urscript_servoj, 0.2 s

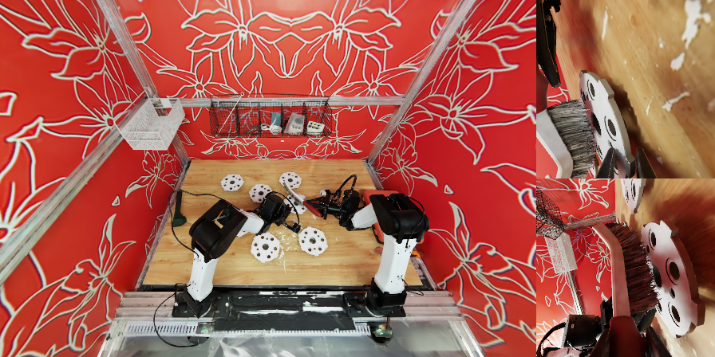R joints 4 122 43 56 -65 80, 385 -124 74, 32 93 -15, -21 -8 -97, 30. L joints -39 119 56 27 7 95, 378 -30 28, 54 -60 -59, -40 43 -81, 15. Camera -60 64 791, 64 1 -76, 0 -100 -1
servoj([0.0766, 2.1222, 0.7452, 0.9724, -1.1384, 1.3890]) # right
rq_move(172) # right
servoj([-0.6879, 2.0725, 0.9709, 0.4679, 0.1260, 1.6536]) # left
rq_move(215) # left

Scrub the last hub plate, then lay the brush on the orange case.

servoj([0.1101, 2.1478, 0.7784, 1.0012, -1.0999, 1.4307]) # right
rq_move(255) # right
servoj([-0.6865, 2.0727, 0.9828, 0.4548, 0.1234, 1.6629]) # left
rq_move(226) # left
